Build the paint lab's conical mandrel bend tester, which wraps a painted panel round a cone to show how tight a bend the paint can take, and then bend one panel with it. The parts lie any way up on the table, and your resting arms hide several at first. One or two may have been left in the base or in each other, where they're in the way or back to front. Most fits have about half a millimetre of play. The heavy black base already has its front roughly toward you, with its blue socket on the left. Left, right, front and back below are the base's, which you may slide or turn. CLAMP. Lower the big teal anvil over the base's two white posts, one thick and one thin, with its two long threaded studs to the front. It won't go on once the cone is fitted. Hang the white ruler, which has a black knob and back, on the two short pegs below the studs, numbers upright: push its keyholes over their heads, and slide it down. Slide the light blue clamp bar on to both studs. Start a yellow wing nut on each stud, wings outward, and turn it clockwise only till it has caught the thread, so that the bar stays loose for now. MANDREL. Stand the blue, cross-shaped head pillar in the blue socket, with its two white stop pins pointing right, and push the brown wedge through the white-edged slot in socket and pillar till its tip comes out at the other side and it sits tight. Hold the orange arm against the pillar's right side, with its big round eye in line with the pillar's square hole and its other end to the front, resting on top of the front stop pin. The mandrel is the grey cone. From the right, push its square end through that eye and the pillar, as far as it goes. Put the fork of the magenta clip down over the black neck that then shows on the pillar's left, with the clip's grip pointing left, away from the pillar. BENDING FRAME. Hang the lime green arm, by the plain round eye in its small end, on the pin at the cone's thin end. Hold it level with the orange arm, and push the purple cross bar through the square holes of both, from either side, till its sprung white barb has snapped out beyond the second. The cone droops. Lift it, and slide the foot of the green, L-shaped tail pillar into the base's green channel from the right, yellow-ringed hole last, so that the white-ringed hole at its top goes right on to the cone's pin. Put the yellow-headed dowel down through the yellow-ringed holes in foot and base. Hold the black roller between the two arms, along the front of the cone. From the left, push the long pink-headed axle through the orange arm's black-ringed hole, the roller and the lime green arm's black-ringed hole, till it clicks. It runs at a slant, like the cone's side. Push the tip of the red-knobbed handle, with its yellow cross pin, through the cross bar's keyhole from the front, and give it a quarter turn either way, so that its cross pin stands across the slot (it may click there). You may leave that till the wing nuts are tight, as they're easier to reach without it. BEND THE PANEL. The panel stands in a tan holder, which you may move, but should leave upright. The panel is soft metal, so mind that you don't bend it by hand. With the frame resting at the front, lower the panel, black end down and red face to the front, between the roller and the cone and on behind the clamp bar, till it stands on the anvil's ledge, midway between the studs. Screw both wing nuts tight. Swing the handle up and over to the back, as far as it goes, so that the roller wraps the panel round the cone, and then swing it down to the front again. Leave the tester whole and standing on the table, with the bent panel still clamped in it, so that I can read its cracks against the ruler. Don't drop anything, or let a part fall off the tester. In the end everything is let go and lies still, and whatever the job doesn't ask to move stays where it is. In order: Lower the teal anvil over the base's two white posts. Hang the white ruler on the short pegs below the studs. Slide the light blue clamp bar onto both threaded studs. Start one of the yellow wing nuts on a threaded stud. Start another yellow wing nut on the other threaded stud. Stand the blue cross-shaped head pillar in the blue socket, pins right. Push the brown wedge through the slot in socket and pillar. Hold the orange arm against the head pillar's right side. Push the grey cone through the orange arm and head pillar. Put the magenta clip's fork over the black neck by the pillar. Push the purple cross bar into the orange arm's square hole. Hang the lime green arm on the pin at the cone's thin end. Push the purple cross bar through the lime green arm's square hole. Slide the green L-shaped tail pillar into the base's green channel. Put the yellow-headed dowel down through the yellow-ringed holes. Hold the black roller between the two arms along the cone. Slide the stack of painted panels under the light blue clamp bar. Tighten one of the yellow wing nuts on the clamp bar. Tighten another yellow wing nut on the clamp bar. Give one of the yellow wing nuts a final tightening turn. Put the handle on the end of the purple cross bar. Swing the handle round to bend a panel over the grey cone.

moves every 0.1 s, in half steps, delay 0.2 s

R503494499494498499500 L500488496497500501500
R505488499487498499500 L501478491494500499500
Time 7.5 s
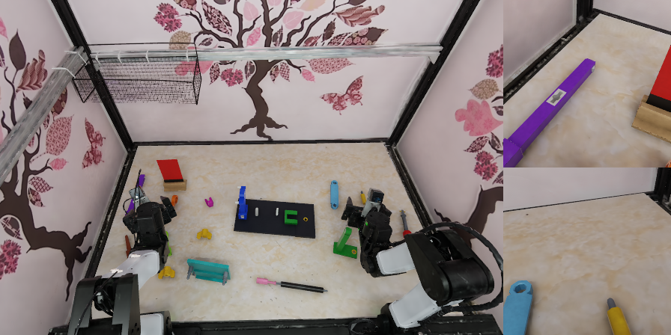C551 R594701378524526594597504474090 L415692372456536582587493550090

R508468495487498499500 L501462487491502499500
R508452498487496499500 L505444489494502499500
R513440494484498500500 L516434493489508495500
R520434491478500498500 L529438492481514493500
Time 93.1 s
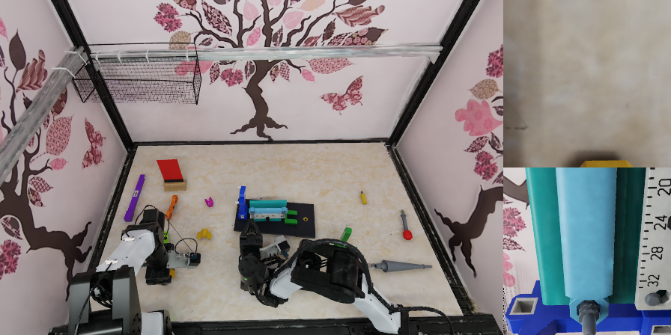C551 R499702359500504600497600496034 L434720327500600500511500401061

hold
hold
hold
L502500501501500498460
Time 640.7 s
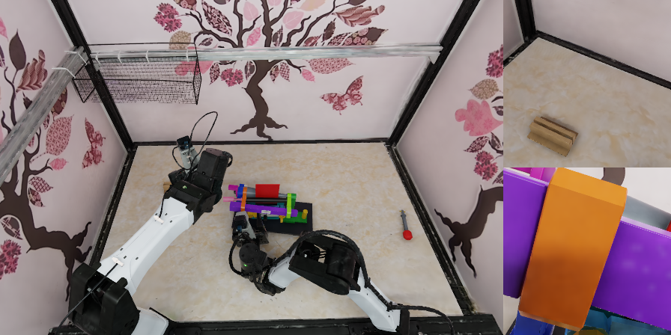C551 R499702368504502600598481497049 L455654381458543580587494549083

R500498500501502653490
R502498501500502654490
R502498501500502657490
R503500502500502657490
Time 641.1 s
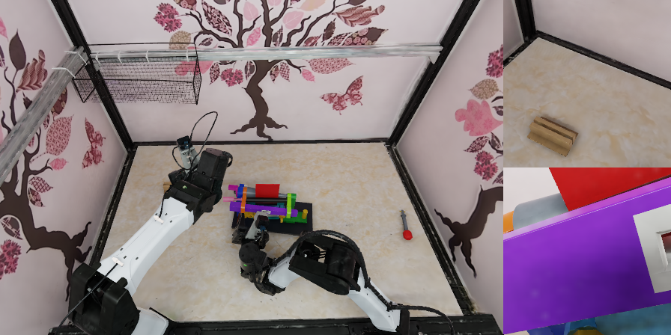C551 R498703368502504600588547497049 L455654381458543580587494549083

R504500500501502655490
R504500500500502654490
R504500500500502612490
R504502500499502570490
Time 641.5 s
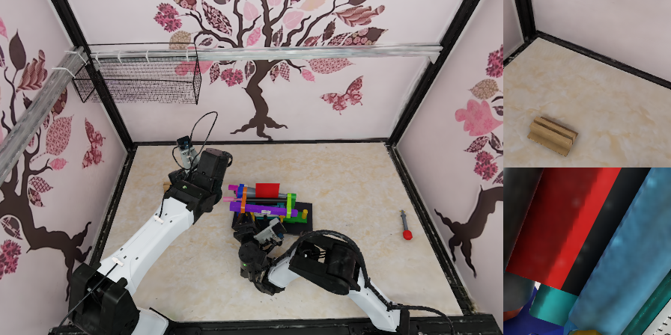C551 R497703368499505600533594496049 L455654381458543580587494549083

R504502500500502535490
R504502500500502516490
R504502500500502507490
R504502500
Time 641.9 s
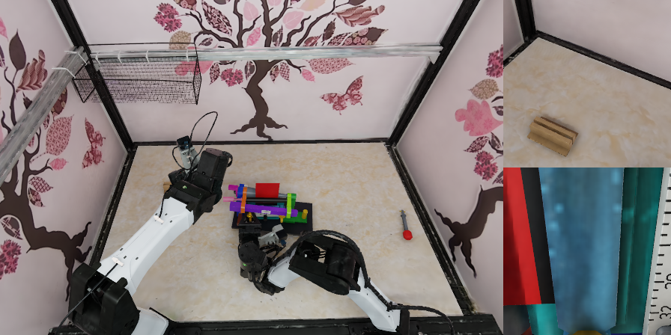C551 R497703368498504600496600496049 L455654381458543580587494549083

R504502500
R504502500
R504502500
R504502500
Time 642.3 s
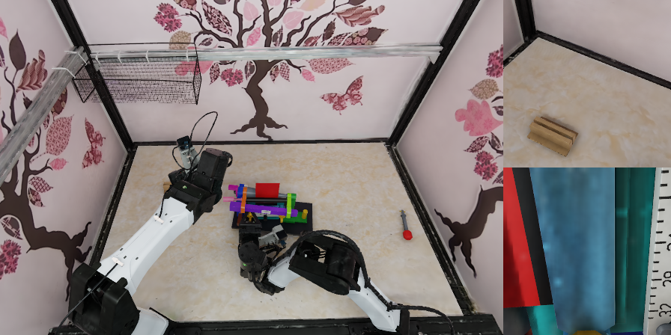C551 R497703368498504600493600496049 L455654381458543580587494549083

R504502500
R504502500
R504502500
R503502499
R500502500500500500490
R500502500500500500514
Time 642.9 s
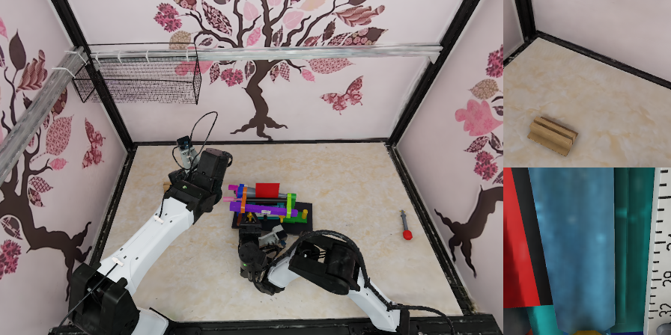C551 R497703368498504600492600496049 L455654381458543580587494549083

R500502500498500499512
R500502500498500499511
R496502500
R491502499499494497500
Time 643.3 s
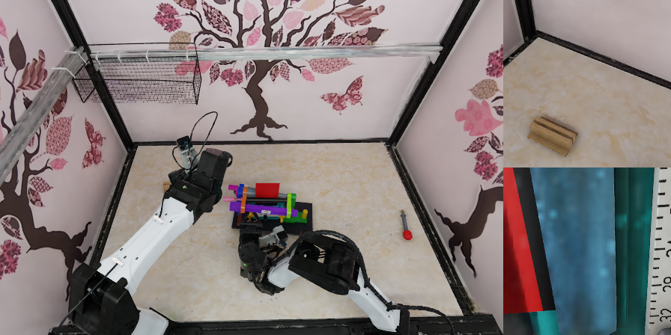C551 R498702368500504600491600496060 L455654381458543580587494549083

R491502499499494497500
R493502500
R493502500
R496502500
hold
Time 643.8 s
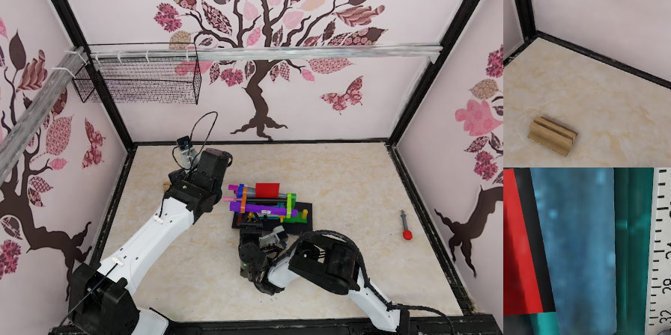C551 R498702368500504600492600496060 L455654381458543580587494549083

hold
hold
hold
hold
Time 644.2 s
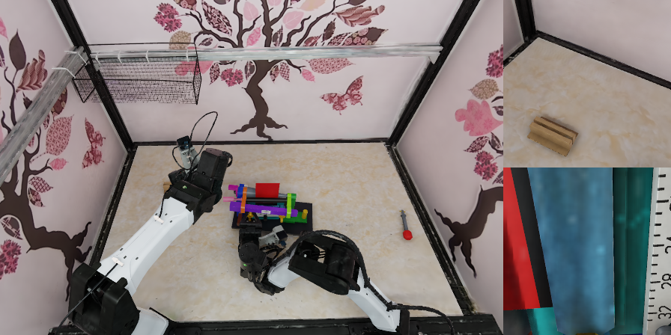C551 R497703368498504600492600496060 L455654381458543580587494549083

R509492477500506500500
R518484455501510503500
R517480433500508496486
R511472420501506491486
R505452419502500478492
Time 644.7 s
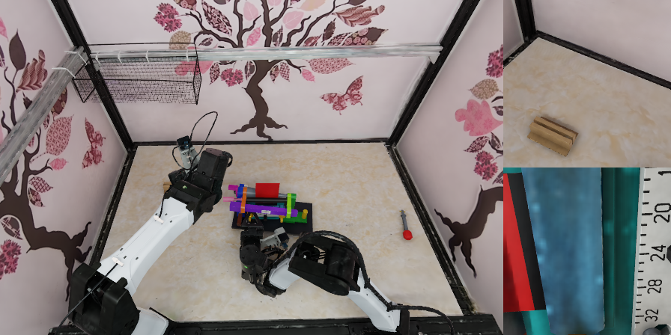C551 R499704367499505600494600495060 L455654381458543580587494549083

R504438428505496465500
R515412448506496459500
R525396463508498456500
R525414478506502466500
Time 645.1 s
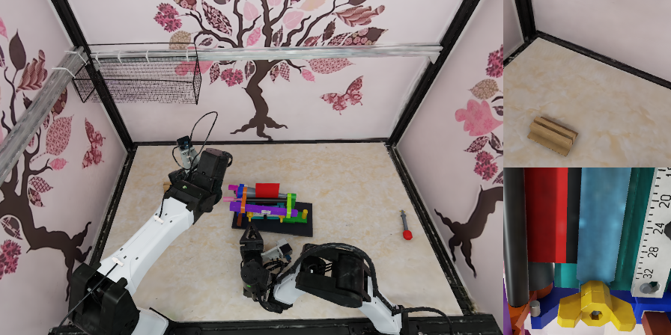C551 R499699353497504600508600496047 L455654381458543580587494549083

R521416492509498466500 L530504493508512498500
R517418499510492461500 L559508487515522498500
R515428502507492465500 L567506487518526497500
R512416514510490469500 L579498482525530497495
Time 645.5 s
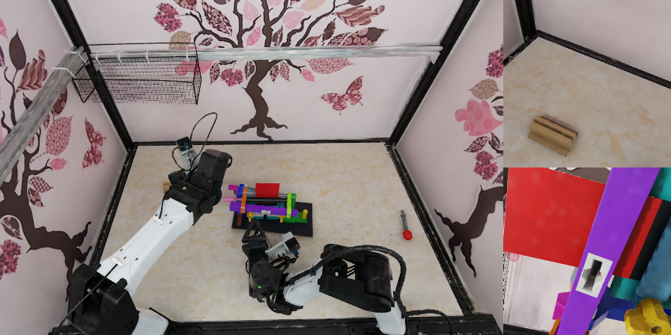C551 R503687350496502600527596499047 L455656380459543580587494548083

R514418527511488467500 L579496478530530497495
R516424531512488465500 L579500471532528498492
R521422531512490465500 L580498469532526498492
R522420530514490466500 L575498469532522498492
